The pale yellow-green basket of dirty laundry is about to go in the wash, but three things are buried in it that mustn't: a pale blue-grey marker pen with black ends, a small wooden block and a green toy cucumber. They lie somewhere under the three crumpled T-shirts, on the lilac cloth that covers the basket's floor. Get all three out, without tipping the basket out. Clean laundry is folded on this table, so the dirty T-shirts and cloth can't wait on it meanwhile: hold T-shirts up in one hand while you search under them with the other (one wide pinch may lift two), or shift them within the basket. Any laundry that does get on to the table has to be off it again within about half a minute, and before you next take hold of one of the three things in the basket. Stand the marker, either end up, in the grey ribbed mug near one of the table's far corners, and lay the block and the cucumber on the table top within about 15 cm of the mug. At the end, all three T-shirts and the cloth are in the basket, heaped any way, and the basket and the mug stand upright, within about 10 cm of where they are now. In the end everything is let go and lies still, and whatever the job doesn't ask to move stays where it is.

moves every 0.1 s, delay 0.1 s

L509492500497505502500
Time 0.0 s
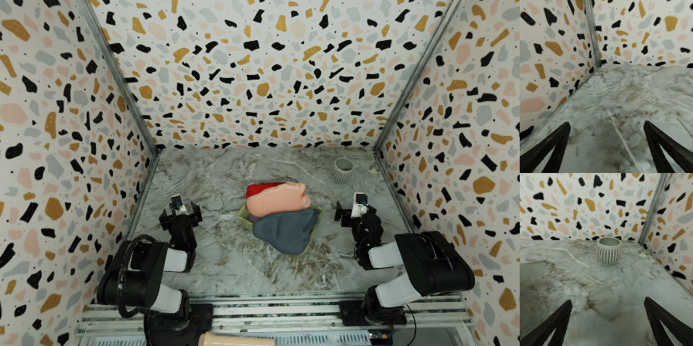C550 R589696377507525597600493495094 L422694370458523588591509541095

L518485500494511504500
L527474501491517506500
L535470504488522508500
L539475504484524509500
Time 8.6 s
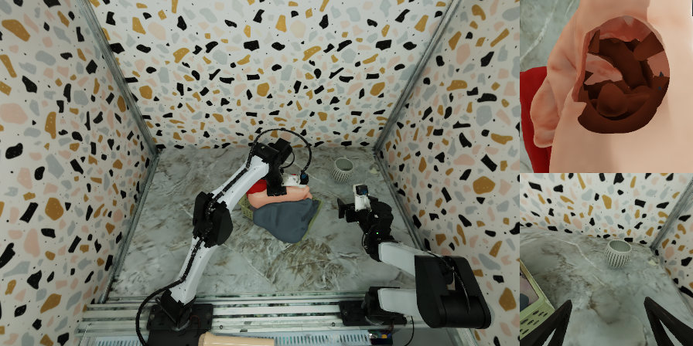C550 R588691380489537592597486517094 L521687381530595509503508400005

R491500498491488497500 L502432485508503489500
R489501496490486496500 L498428484508503489496
R490496498488483495500 L493424482509503489496
R492491501492486496500 L494429482508503489496
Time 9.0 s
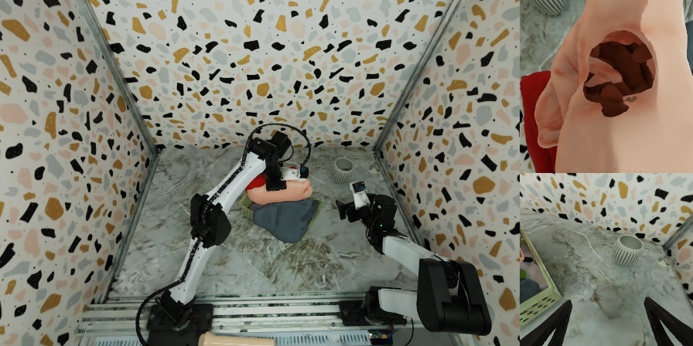C550 R586690380480546586594484530094 L521678382533593514504514401005

R493494499494489497500 L495436482507503490497
R491501495490487497500 L490434481507503490497
R491498496487483495500 L484429481508504489497
R492493499490485496500 L484433481508504490497
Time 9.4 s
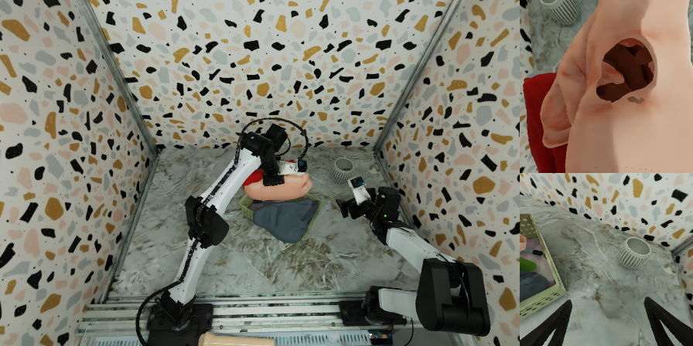C550 R585687381473552581589482542094 L518670382535592518505518402005

R490494498488482495500 L478429480508504489497
R488501493484481495500 L478428478509504489497
R490504492485484496500 L483436476507505490497
R490500491485482496500 L491445476506505490497
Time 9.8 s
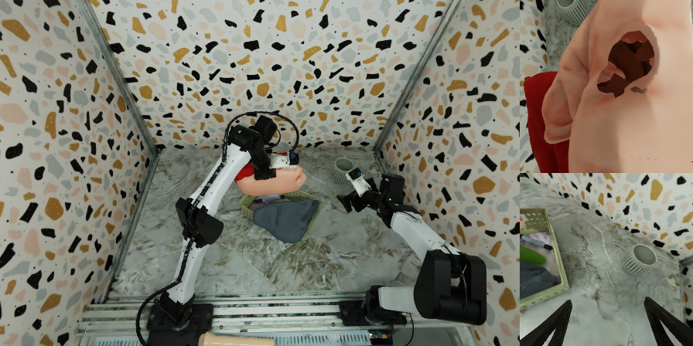C550 R583682384465560572580480556094 L510661383537590523506523403005

R489501489483480495500 L499454476505506491497
R488498492482478494500 L502461475503506491497
R487495490481476494500 L503462476503505491497
R486497485480475494500 L503462476503505491497
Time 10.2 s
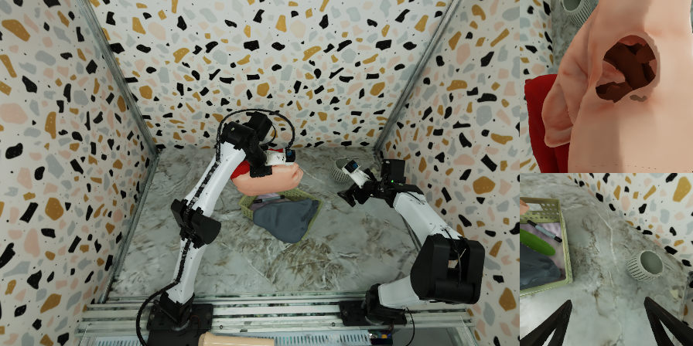C550 R582679387459570558567480571094 L509659383537590524506524403005

R486499482479476495500 L503462477503505491497
R487503479481481497500 L503464479503504492497
R486504477482483498500 L503472483503503493497
R486503477482484499500 L503481490502502495497
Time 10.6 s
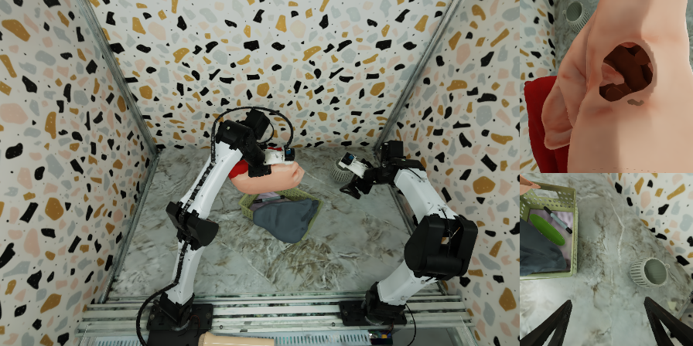C550 R581676388456579542552485584094 L509652379543587525505525403005

R487500481483484498500 L503491496501501498497
R489500482486487499500 L504500501
R489501480485488499500 L504507503
R490501479484487498500 L504515505497500502497
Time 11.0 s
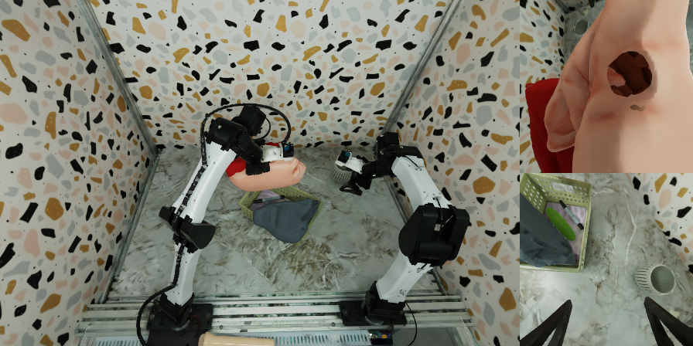C550 R579675388454583530541490591094 L509645377546584527505529404004

R491500483485489498500 L503515505497500502497
R493503481487492498500 L502513505
R495506478488495499500 L501508503
R496506479490497500500 L500502502
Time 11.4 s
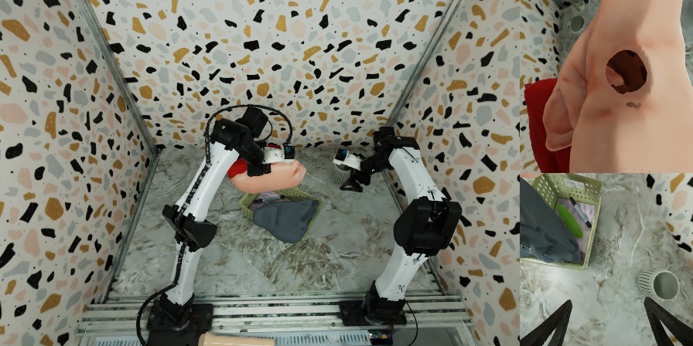C550 R578673387454586522533494594094 L509650377545586524504525403004

R496504483491498501500 L500498502
R496504486492498501500 L500495501
R497503488493499501500 L500493501503500499497
R497503491495499501500 L499493501
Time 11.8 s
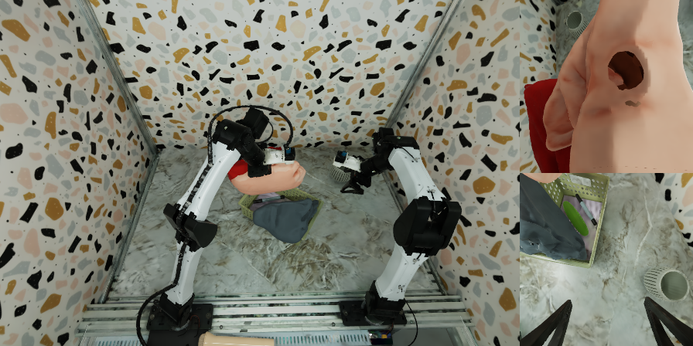C550 R578674385454587517532498595094 L509651378544587523504524403004

R498501494497500501500 L499494501
R499501497 L499494500
R499500499 L498495499
L498495498
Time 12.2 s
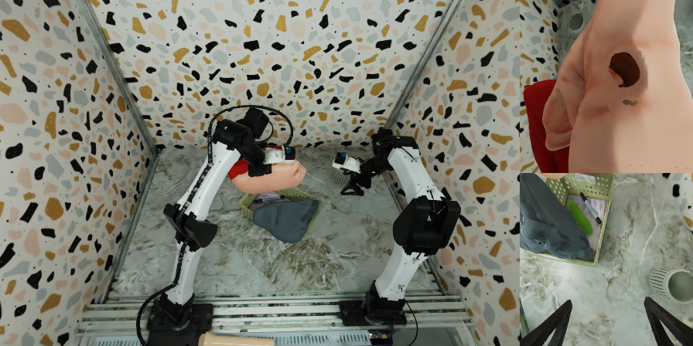C550 R577674383454587515531500595094 L510651378545586524504525403004

L498495498
L498495498
L483493498501497500497
L469491498501495501497
L465490499501495501497
L459489504502493501497
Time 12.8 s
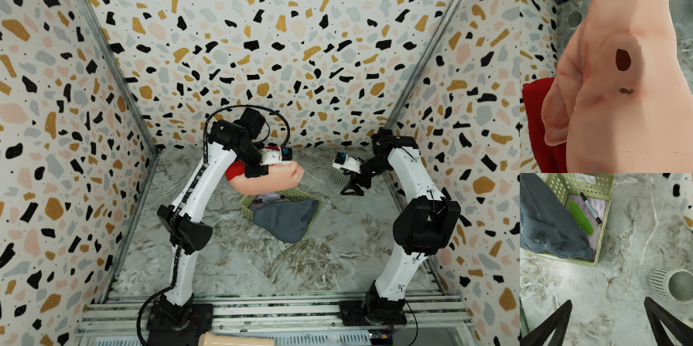C550 R577674383454587515531501595094 L504648376544586526506526404004

L458495504501493502497
L456501502500493503497
L467502502499495502497
R489501503500496499465 L467501503500495502497
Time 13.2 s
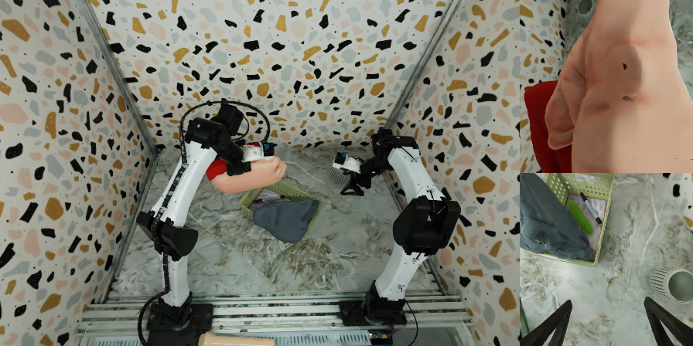C550 R577674383454587515531501595094 L490645376540586530514527405004

R479501505501493499465 L465502503500495502497
R471502508501490498482 L458504501499494503497
R478501508501492498500 L466503501499495502497
R479500509502492497500 L466503501500495502497
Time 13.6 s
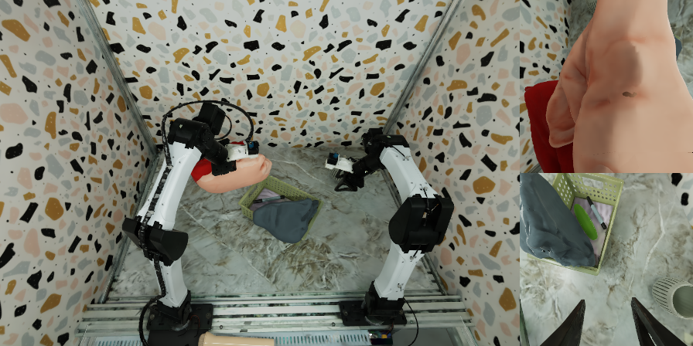C550 R569675385452587511523500597060 L478644377537586535520529406004

R477500509502491497500 L464506499499496502497
R472501510502488496500 L459508499498495502497
R478502507501490496500 L467506501498496501497
R479504504501490495500 L468505501498496501497
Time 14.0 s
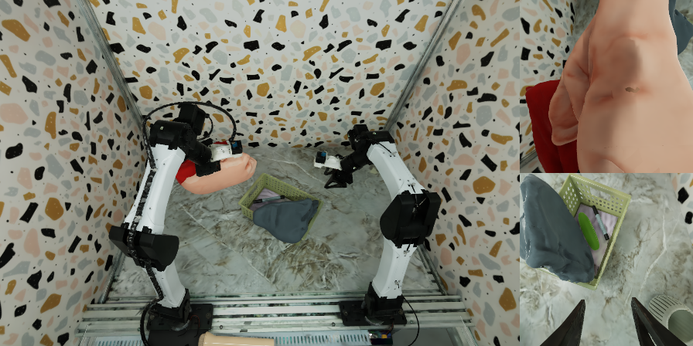C550 R559675388451587508512498599060 L465644377532587538526531408004

R479505503501490494500 L467506499498496501497
R474506505502489494500 L461507497497495501497
R479506504501490495500 L468507496497496500497
R480508502501490495500 L468507497497497500497
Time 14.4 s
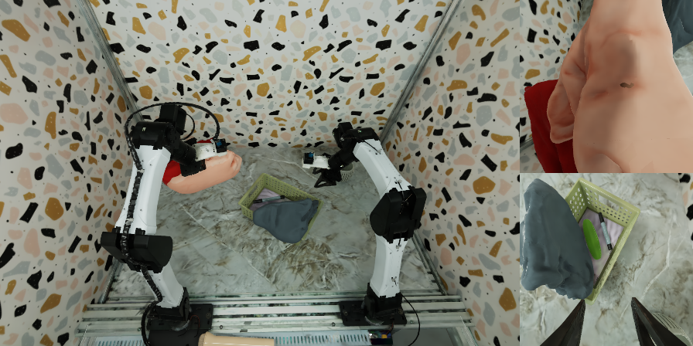C550 R549677388452588503501497600060 L453643377527587542531533411004

R481509501501490494500 L468508496496497500497
R476509501502488494500 L463509496496496499497
R480508500502490494500 L470509495495497499497
R478510499502489494500 L473508495496497499497
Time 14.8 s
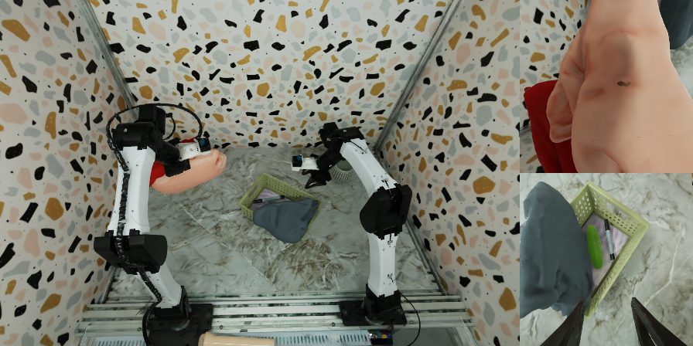C550 R540679389454589499489495599060 L440643377523587544536535414004

R479511498502490494500 L477508495495498499497
R479512500502490494500 L478508495496498498497
R483511499501491495500 L481507496496499498497
R487510499501492495500 L490507498496500498497
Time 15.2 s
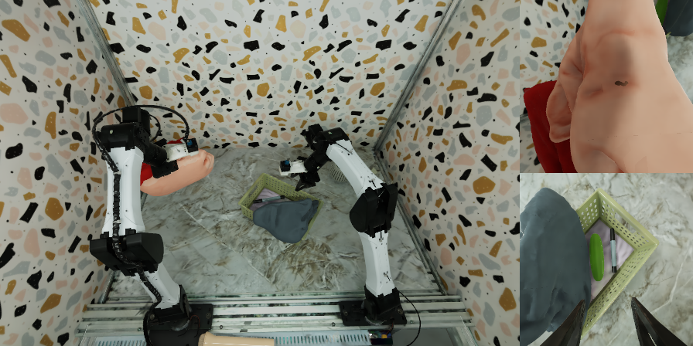C550 R531682388456590495479494598060 L432643376520587545539535415004

R492508500502494495500 L499507498496501497497
R494507500502495495500 L503506499496501497497
R494506500502495495500 L504506499496501496497
R496505501501496495500 L504506499496501497497
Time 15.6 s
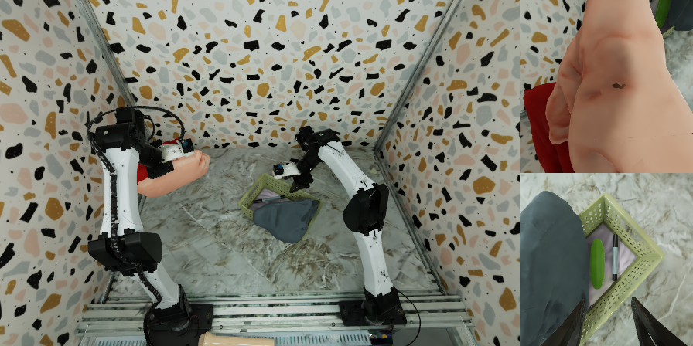C550 R527683387457590494473494596060 L431644376520587545539535415004

R497506501501496496500 L503506499496501497497
R498506500501496496500 L503506500496501497497
R498507499501496495500 L502507501497501497497
R499505500501497496500 L501507502497500498497
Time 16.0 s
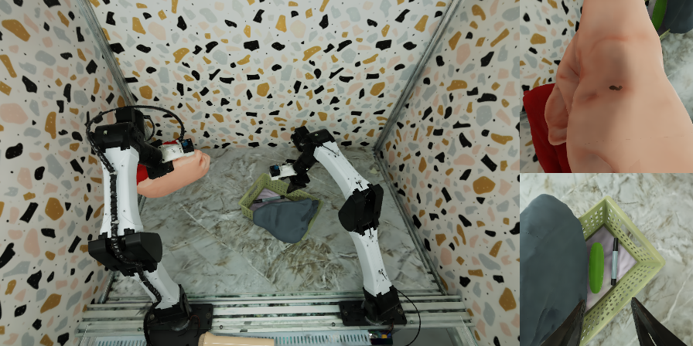C550 R524684387458591493470493595060 L432644375522587543539533414004

R501505501501498496500 L500506502
R504504501500499496500 L499504501
R505503501501499496500 L499502500
R505503502501499496500
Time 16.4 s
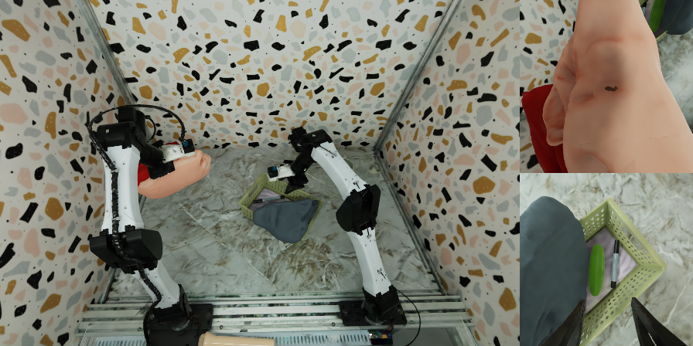C550 R523685387458591493468493595060 L432645376523588542539531413004

R506504501500499496500
R505503501500500497500
R503502500
R502501500
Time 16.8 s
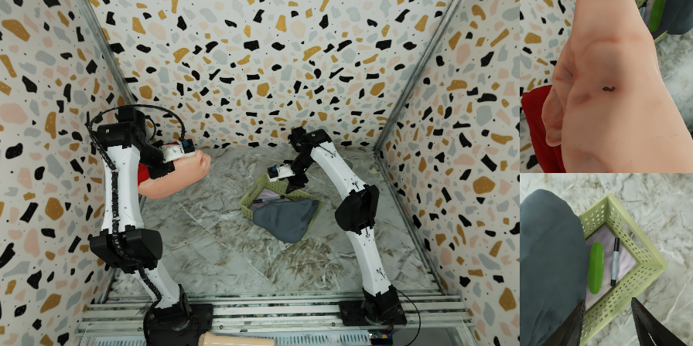C550 R524685387461592493468494594060 L432645376523588542539531413004

hold
hold
hold
hold
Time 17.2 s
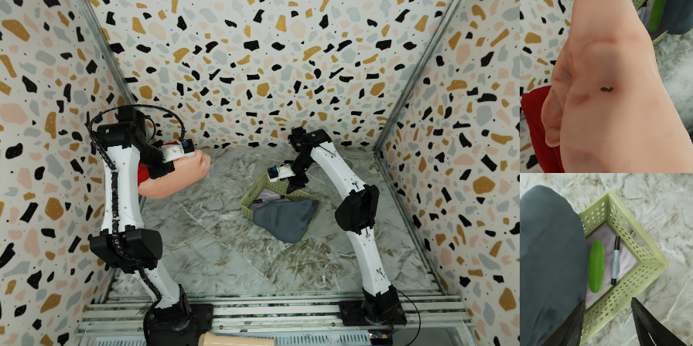C550 R524686387462592493468494594060 L432645376523588542539531413004

R493512494496500498500
R487525489492501496500
R485529487491501495500
R483536484489502494500
R483537484488503494500
R483537485488504494500
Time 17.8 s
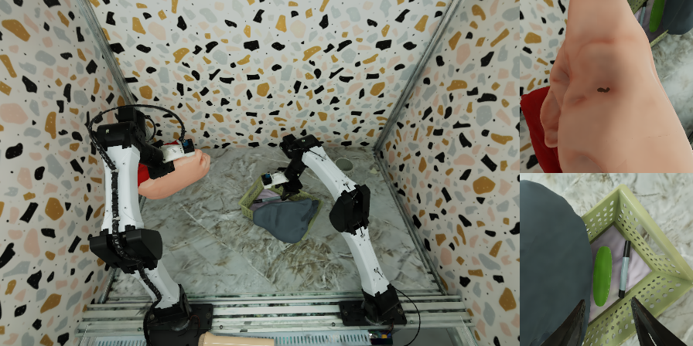C550 R519695382467593483466505594060 L432645376523588542539531413004

R486539489489504494500
R489537493491503495500
R494528497495503496500
R497522500497503498500
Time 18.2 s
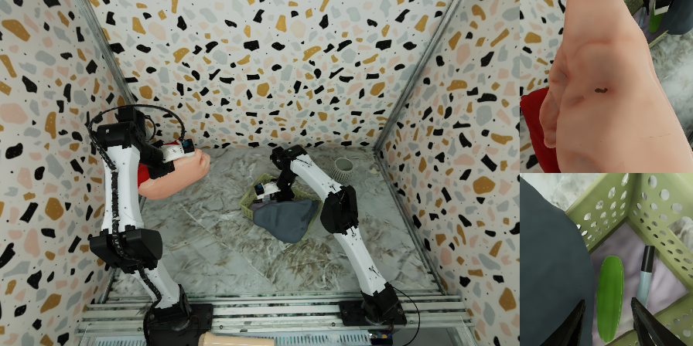C550 R515708379473593473468517593060 L432645376523588542539531413004

R498516502
R498515501
R498511501
R498507501
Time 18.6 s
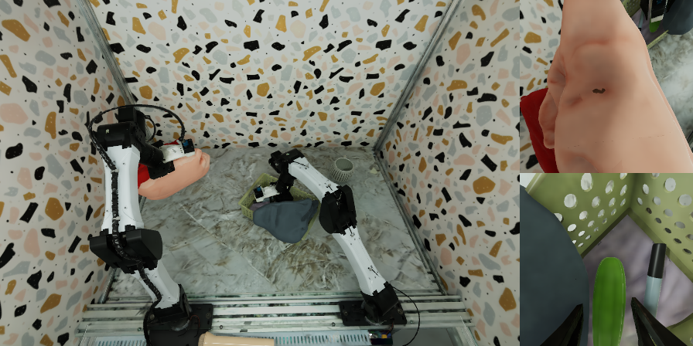C550 R515713378474592472469519593060 L432645376523588542539531413004

R498501502
R498500502
R499500501500501500460
R499500501500501500460
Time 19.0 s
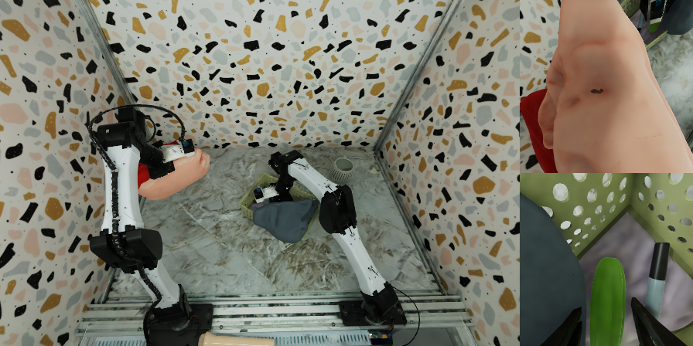C550 R515713379473593473469518593041 L432645376523588542539531413004

R499500500500501500460
R499500501500501500465
R499500501500501500465
R499500500500500500465
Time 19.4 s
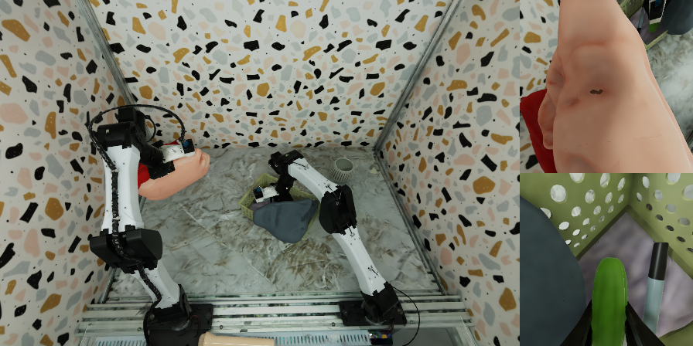C550 R515713379473593473470518594035 L432645376523588542539531413004

R499484500502500501490
R499467500503500502490
R499447500506500505490
R500431498509500507490
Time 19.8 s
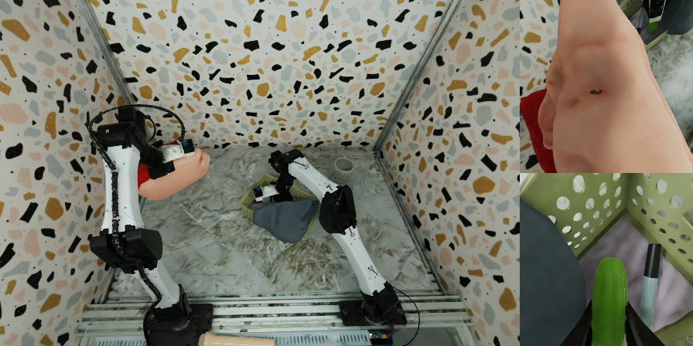C550 R514708380471593476470515594035 L432645376523588542539531413004

R502430495509500508490
R502426495511500509490
R501442497509499508490
R501460497506499506490
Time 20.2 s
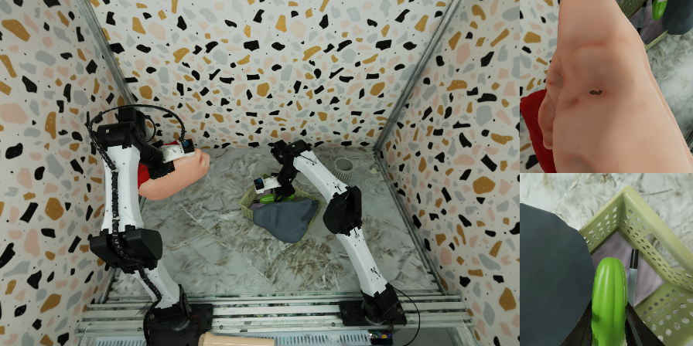C550 R514693380467593484469505595035 L432645376523588542539531413004

R501476497502499504490
R501483497501499503490
R500484498501500504490
R500488498501500503490
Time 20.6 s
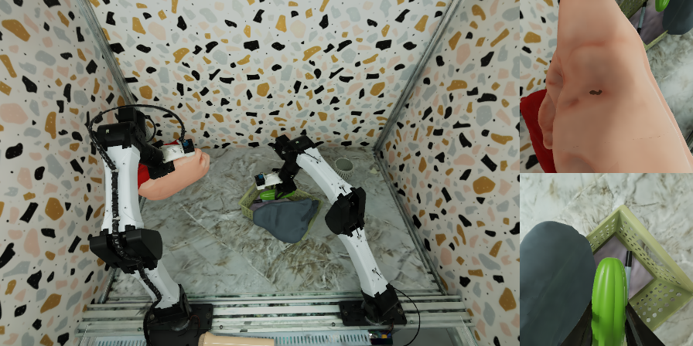C550 R514690380466593485469503595035 L432645376523588542539531413004

R500490497
R500489497
R500489499502499503490
R499491500
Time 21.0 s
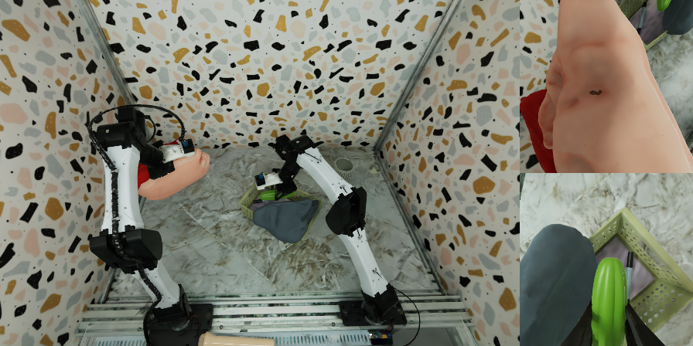C550 R514688379464592485469504595035 L432645375523588542539531413004

R499497500
R500502501
R500503501
R500502501
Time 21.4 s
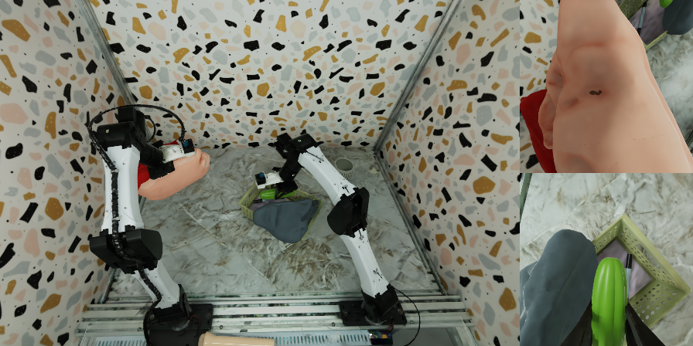C550 R514687378464592484468503595035 L432645375523588542539531413004

R500500502
R500500502
hold
hold
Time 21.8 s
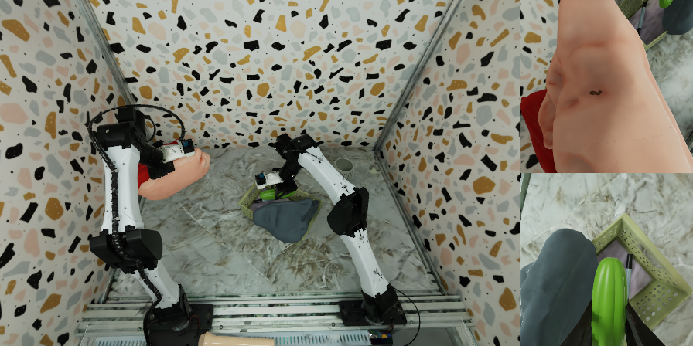C550 R514687378463592485468503595035 L432645375523588542539531413004

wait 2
R514500505499506500490
R528500509499512500490
R540500513499518500490
R542497519501521502490
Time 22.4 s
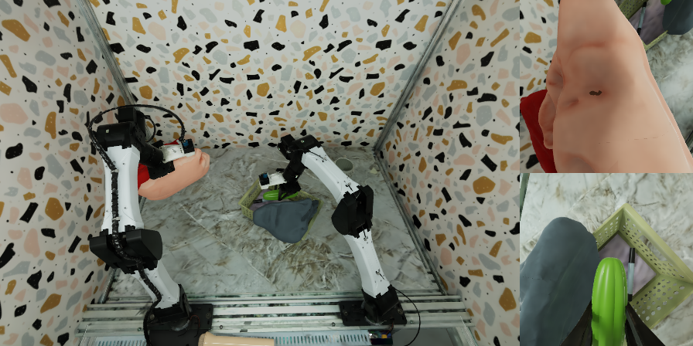C550 R522688379464592485476506597035 L432645375523588542539531413004

R532496519502518502490
R529499519501518502490
R531502518500518502490
R529503513499517501490
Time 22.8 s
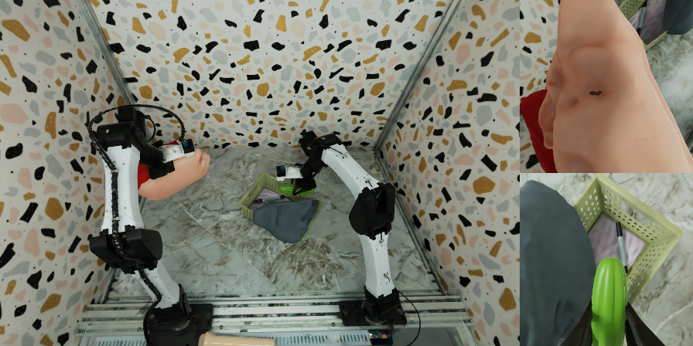C550 R534688384460592493494505600035 L432645375523588542539531413004

R532501514499518502490
R534498516500519502490
R531499515500518502490
R532500515499518502490
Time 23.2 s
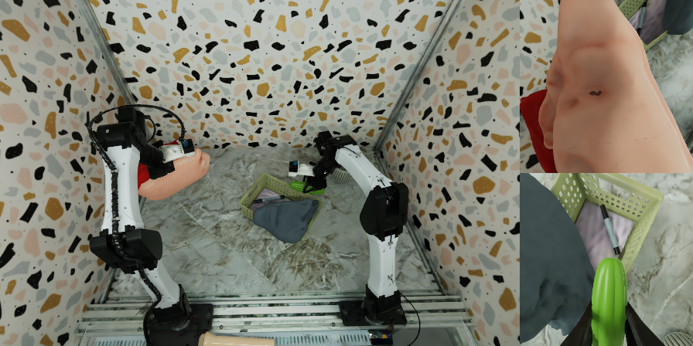C550 R547688388459591500513506599035 L432645375523588542539531413004

R533501515499519502490
R530501513498517501490
R533501514498518501490
R535500515499519501490
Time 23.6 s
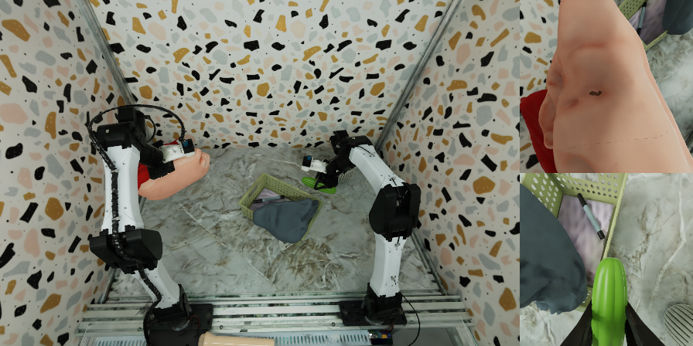C550 R558688392459591506530507595035 L432645375523588542539531413004

R532501513499517501490
R535502513499519501490
R536504515499520501490
R530504513499517501490
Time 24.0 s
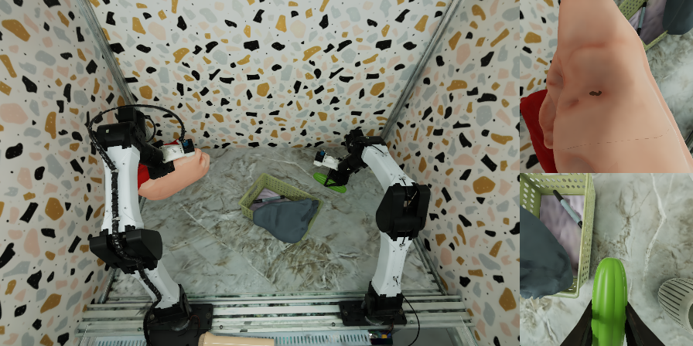C550 R570688396460591512547509588035 L432645375523588542539531413004

R530512514499519501490
R530520514499521501490
R522519511499517501490
R521524513500518500490
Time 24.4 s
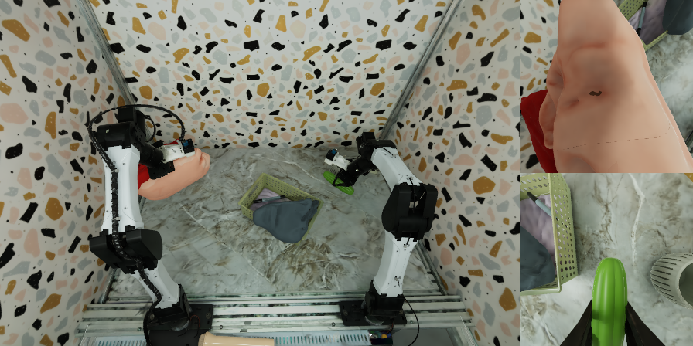C550 R579693398461591516562512578035 L432645375523588542539531413004

R519528515501520500490
R517529513501518499490
R517529514501518499490
R517525517503517498490
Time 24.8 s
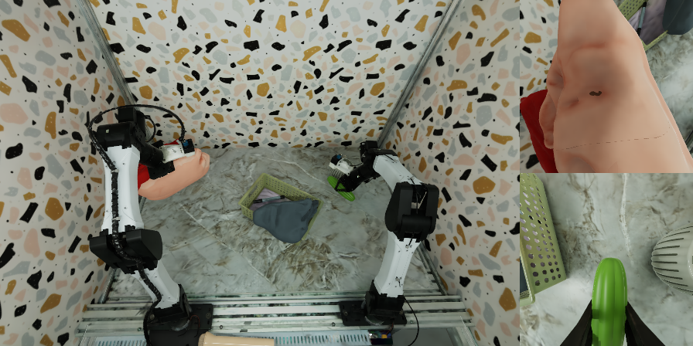C550 R583702398463591520573515567035 L432645375523588542539531413004

R515524517503516498490
R512522514502512498490
R509519513502509498490
R508519512502507498490
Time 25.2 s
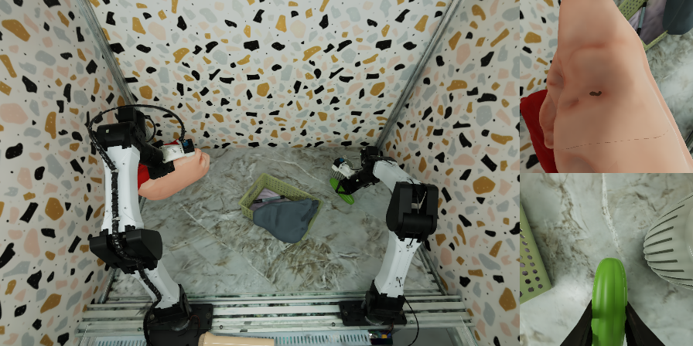C550 R586707400465590525579514559035 L432645375523588542539531413004

R507518509501506498490
R506518507500505498490
R506519506499504498490
R505520506499503498490
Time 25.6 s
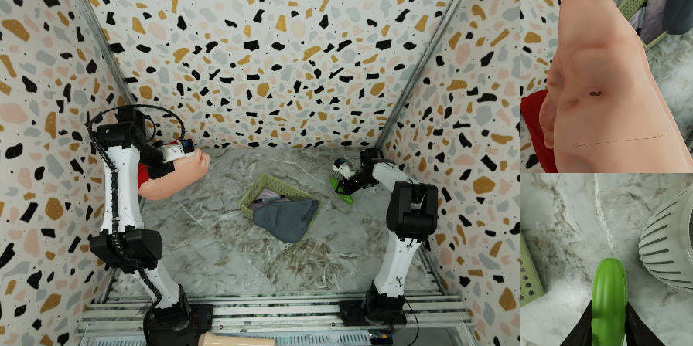C550 R586709401466590528581513557035 L432645375523588542539531413004

R505522505499503498490
R505525504498503498490
R504523503498503498490
R504521504498503499490
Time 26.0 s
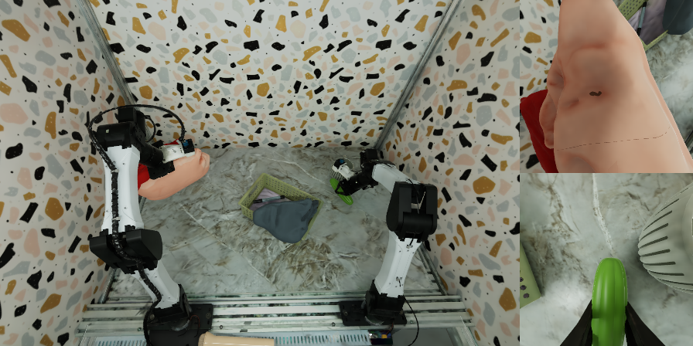C550 R586711402466590529581512557035 L432645375523588542539531413004

R504520504497502499490
R504519503497502499490
R504518503497502499490
R504517503497502499490
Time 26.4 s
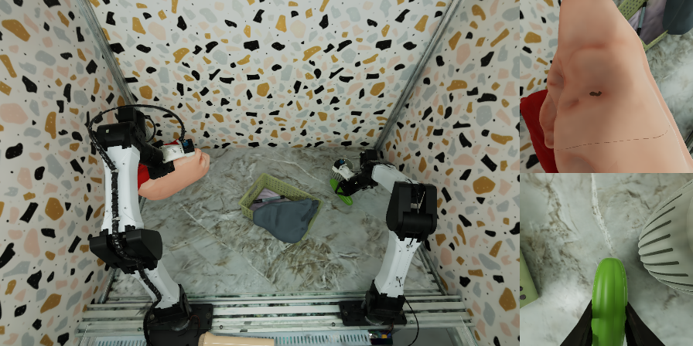C550 R586712402466590529581512557035 L432645375523588542539531413004

R504514503498502499526
R503508504499502499526
R502500504501501499523
R501498504
